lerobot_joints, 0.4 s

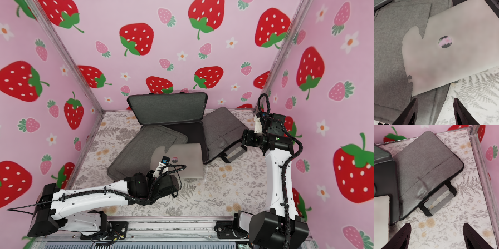R joints -16 74 77 -55 -12 -4, 333 -370 253, 64 3 -77, -11 -99 -13, 69. L joints -73 84 66 -54 -39 -44, 190 43 162, 66 -5 -75, -31 -93 -21, 47. Camera -92 -88 879, 63 1 -78, 0 -100 -2
{"right_j1.pos": -16.1, "right_j2.pos": 73.8, "right_j3.pos": 77.1, "right_j4.pos": -55.2, "right_j5.pos": -11.8, "right_j6.pos": -4.0, "right_grip.pos": 75, "left_j1.pos": -73.0, "left_j2.pos": 84.3, "left_j3.pos": 66.4, "left_j4.pos": -54.4, "left_j5.pos": -38.6, "left_j6.pos": -44.0, "left_grip.pos": 50}

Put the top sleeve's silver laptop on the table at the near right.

{"right_j1.pos": -18.7, "right_j2.pos": 83.9, "right_j3.pos": 89.0, "right_j4.pos": -53.2, "right_j5.pos": -8.2, "right_j6.pos": -7.0, "right_grip.pos": 76, "left_j1.pos": -77.5, "left_j2.pos": 92.2, "left_j3.pos": 69.5, "left_j4.pos": -57.8, "left_j5.pos": -48.3, "left_j6.pos": -39.1, "left_grip.pos": 50}
